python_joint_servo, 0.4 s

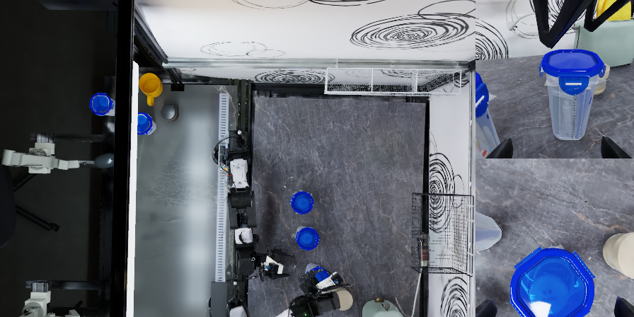R joints 21 83 74 -57 -7 -17, 312 -164 189, 34 26 -90, 63 -78 1, 93. L joints -84 122 58 49 -74 -13, 201 -116 120, 98 -18 -10, -18 -98 -2, 73. Camera 23 256 2016, -1 2 -100, 100 2 -1
right.servo_j([0.370, 1.455, 1.299, -0.989, -0.116, -0.293])
right.gripper.move(0.093)
left.servo_j([-1.471, 2.128, 1.005, 0.862, -1.296, -0.235])
left.gripper.move(0.073)

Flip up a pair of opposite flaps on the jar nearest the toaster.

right.servo_j([0.315, 1.532, 1.416, -1.139, -0.255, -0.735])
right.gripper.move(0.095)
